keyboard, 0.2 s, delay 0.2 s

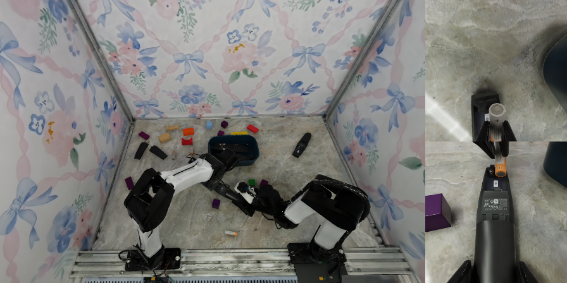R 89 865 345, -73 50 46, 53 0 85, 39. L -24 819 418, -10 93 36, 60 -23 77, 12. Camera 882, -2 80 61, 100 2 0

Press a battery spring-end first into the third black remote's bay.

R> x39 L> d1 f4 x12
